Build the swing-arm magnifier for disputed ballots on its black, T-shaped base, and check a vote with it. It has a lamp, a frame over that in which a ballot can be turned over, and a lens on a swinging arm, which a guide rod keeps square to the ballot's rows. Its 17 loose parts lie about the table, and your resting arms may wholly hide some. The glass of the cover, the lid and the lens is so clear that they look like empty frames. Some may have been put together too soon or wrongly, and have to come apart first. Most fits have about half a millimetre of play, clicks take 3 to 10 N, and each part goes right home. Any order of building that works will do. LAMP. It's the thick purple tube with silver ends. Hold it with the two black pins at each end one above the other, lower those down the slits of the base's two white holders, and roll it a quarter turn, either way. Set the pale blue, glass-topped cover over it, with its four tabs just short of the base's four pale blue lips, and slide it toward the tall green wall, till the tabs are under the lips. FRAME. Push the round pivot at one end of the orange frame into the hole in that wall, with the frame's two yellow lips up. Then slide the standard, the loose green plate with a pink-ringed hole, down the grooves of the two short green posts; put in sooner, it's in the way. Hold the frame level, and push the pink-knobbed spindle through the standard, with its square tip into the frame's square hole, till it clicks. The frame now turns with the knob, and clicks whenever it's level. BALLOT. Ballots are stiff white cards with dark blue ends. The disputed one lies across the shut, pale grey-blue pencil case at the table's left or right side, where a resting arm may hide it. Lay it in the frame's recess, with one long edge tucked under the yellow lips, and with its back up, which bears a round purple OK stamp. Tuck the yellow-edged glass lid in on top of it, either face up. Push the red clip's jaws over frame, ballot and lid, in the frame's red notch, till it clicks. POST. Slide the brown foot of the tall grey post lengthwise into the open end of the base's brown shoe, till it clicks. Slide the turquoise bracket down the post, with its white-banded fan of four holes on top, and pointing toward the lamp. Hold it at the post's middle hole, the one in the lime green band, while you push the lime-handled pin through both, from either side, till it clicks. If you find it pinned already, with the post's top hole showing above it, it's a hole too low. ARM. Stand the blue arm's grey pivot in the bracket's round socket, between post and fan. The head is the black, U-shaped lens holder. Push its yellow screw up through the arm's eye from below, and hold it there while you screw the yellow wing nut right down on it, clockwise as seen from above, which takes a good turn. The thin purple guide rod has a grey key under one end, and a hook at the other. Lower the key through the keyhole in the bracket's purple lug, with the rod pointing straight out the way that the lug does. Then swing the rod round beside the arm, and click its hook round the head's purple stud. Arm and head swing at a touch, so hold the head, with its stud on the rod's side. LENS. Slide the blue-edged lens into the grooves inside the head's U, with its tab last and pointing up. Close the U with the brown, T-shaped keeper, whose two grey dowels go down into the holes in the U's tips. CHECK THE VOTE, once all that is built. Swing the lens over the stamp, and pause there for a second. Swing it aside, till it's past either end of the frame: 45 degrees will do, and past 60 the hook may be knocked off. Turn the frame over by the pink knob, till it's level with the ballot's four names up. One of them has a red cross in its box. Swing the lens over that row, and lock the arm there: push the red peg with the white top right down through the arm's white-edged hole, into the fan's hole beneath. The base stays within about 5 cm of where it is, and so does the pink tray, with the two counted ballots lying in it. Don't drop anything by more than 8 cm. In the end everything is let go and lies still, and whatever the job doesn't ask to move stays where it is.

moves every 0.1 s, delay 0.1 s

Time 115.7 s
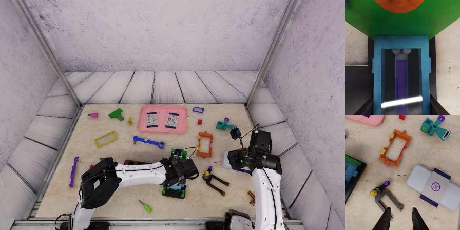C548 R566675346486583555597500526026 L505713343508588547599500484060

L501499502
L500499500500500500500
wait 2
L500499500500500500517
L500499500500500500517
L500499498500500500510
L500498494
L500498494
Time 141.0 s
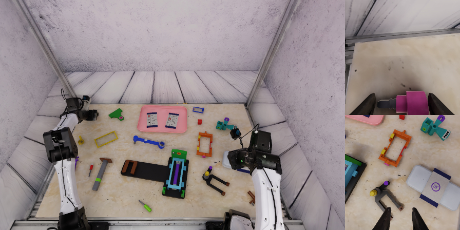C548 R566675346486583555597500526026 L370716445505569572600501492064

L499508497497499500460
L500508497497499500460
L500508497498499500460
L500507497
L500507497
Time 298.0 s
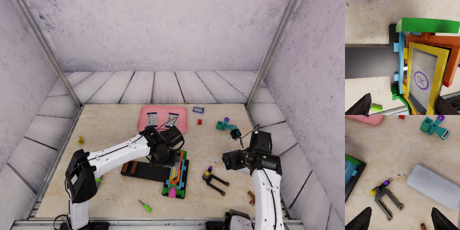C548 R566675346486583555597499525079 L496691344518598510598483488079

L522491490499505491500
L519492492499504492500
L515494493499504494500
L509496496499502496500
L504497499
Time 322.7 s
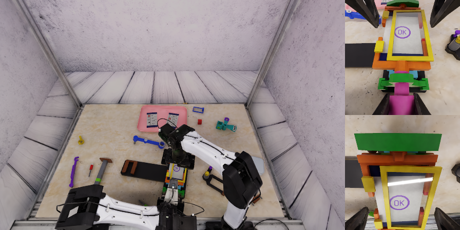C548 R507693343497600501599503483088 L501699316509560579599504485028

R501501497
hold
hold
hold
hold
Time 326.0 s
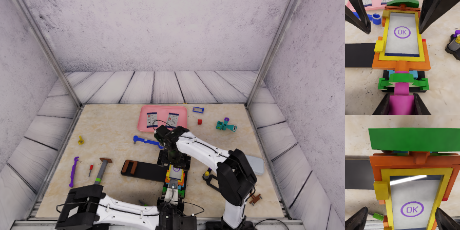C548 R502696343496600500599504484089 L501699316509560579599504485028

R511480499500500500500
R513472497
R512468505
R513469512502499501500
R513478526504497502495
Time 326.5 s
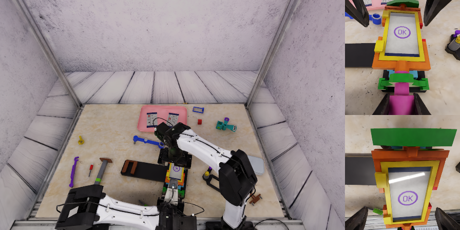C548 R504691343497600499599503483089 L501699316509560579599504485028

R514487536506496502495
R513496543507495502494
R510501535506495501494
R511501537507494501494
R513499540508494502494
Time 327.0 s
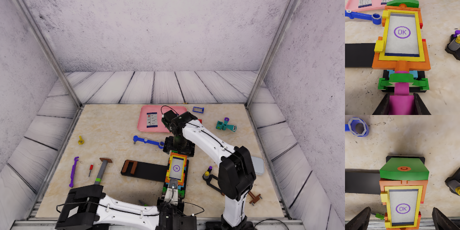C548 R508687355495600504599506485080 L501699316509560579599504485028

R517499548510495502494
R514499539508496502494
R515500539508496501494
R515500540508496501494
R519501547510496501494
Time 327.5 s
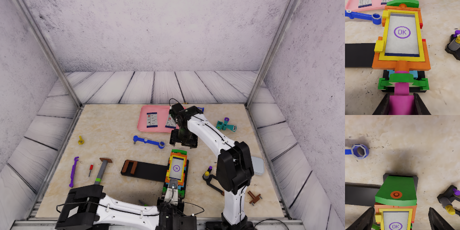C548 R513687368494599509599507488070 L501699316509560579599504485028

R517501539508497500494
R516502539508496500494
R516502541509496500494
R519503547510496499494
R518502538508497499494
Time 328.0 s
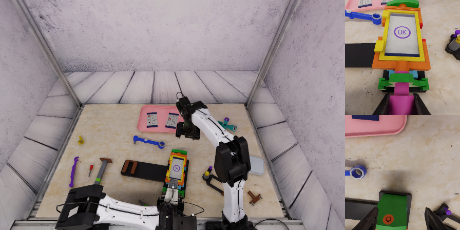C548 R520689381495599515599507490059 L501699316510560579599504485028

R518503539509497499494
R518504540509497499494
R521505547510497499494
R518504540508498499500
R518505539508498498500
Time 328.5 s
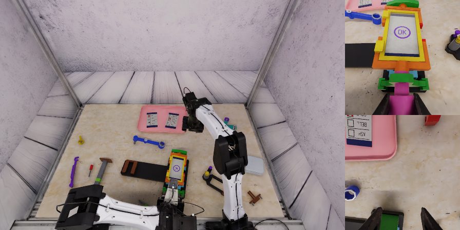C548 R526692394497598521599506491049 L501699316509560579599504485028

R518506540509497498500
R520509546510497498500
R519507538508498498500
R521508539508498498500
R521507540509498497500
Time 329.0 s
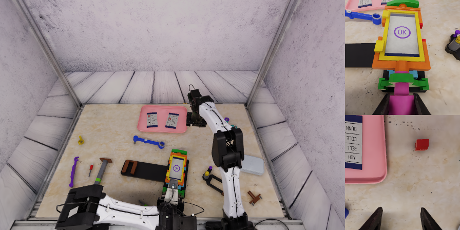C548 R532697406499597526600503492049 L501699316510560579599504485028

R523509544510498497500
R521508536508498498500
R521508532507499498500
R519506529507498498500
R518504530508498498500
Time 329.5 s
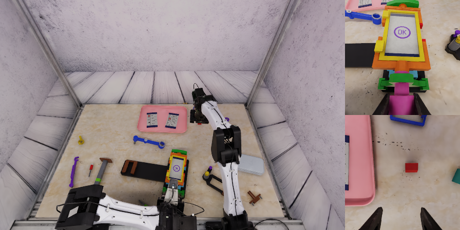C548 R538702416502595531600501493049 L501699316510560579599504485028

R517504527507499498500
R516504524507499498500
R513501520506499499500
R509502516505499499500
R507503515505499500500
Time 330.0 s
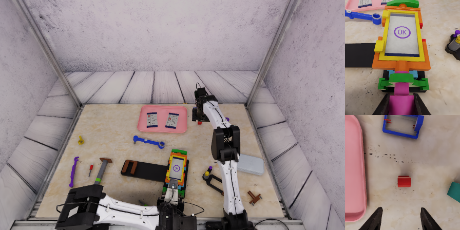C548 R542705422503594534600499493049 L501699316510560579599504485028

R505505514504499500500
R505507513504499500500
R504508513503499500500
R504506512503500501500
R505503511504500501500
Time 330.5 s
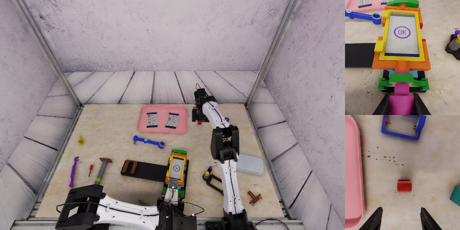C548 R542708423503594534600499494049 L501699316510560579599504485028

R505500510504500501500
R505498509504500501500
R505498508504500501500
R505499508504499501500
R505499507
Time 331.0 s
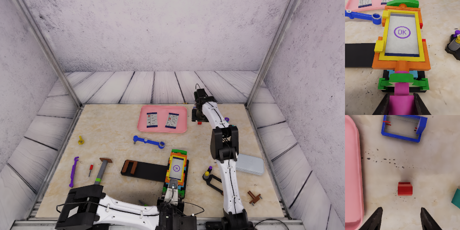C548 R542708425503594535600499493049 L501699316510560579599504485028

R504499504
R501497503
R499497501
R498496500
R498496499
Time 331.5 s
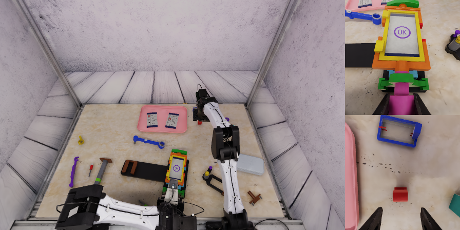C548 R544709426503593537600499494049 L501699316510560579599504485028

R498497499
R498496499
R499496500
R499496500
R499496500
R499496500
R500496500
R500496500
R500496500
R500496500
R500496500
R500496500
R500497500
R500497500
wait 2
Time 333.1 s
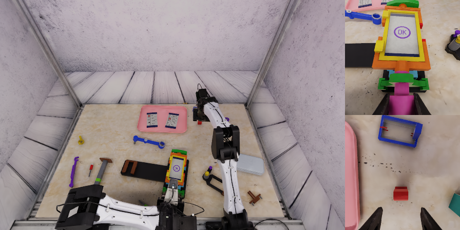C548 R544709426503593537600499494049 L501699316510560579599504485028

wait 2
R499506503 L500500500499500497500
R498510506 L501499501498500495500
R498514508500499501500 L501499501498500493500
R498518508 L502499501498500493500
R498525505 L502499500498500494500
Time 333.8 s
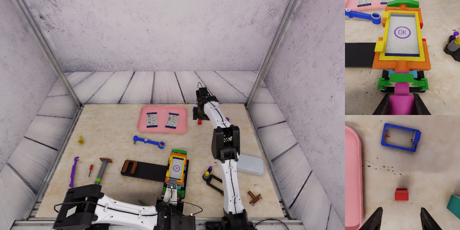C548 R543706428502592539600500494049 L500699316512560579599501485028

R498531503497499500500 L501500500497500494500
R499536503496499500500 L500500501497499493500
R499535503496499500500 L500500501497499494500
R500538503496499499500 L501501500498500499500
R501538504496500499500 L501501499499500504500
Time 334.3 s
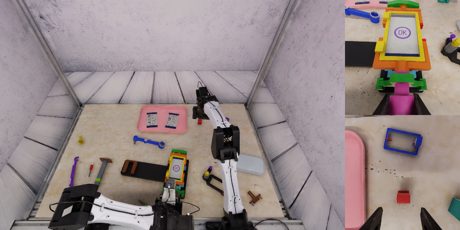C548 R543706429501592540600501494049 L500699316515559579599495485028

R501535504496500499500 L501501499500500505500
R501533503496500499500 L501501500500500505500
R501529502497500499500 L501502500500500503500
R501527501497500499500 L501502501
R501527501497500499500 L501502501
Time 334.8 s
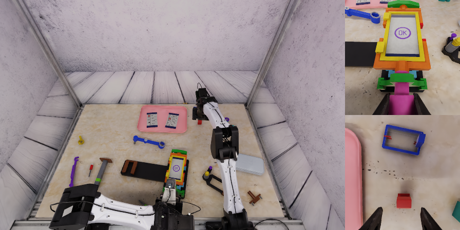C548 R543709429501592540600501494049 L500698316514560579599497485027

R501527501497500499500 L501502501
R501525500496500499500 L501502500
R501520499497499499500 L501502500
R501509499 L501502500
R501498501 L501502500
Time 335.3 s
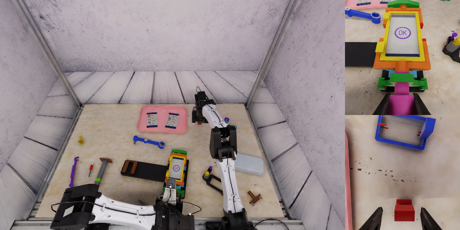C548 R542716429502593536600500495049 L500698316513560579599499485027

R501495501 L501502500
R501496500 L501502500
R501496499
R501496499
R501496499
R501496500
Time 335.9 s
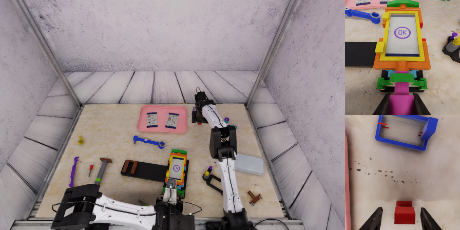C548 R542717429502593537600500496049 L500699316513560579599499485027

R500495500
R500495500
R501495500
R500493501
R500493502
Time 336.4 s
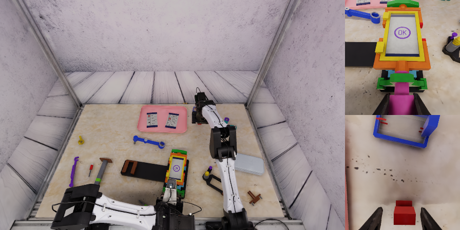C548 R543718429502593536600500496049 L500699316513560579599499485027

R500493502
R500493502
R500495502
R500498501
hold
